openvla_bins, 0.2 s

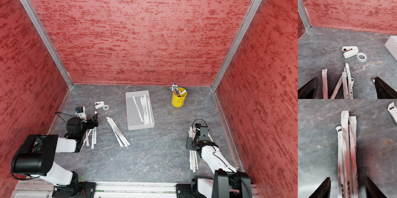R 264 265 903, 5 20 98, 99 11 -8, 51. L -369 104 938, -1 -51 86, 100 -6 -3, 89. Camera 894, 1 -63 -78

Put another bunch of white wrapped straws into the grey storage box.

128 131 132 132 128 128 149 128 128 128 128 128 128 255
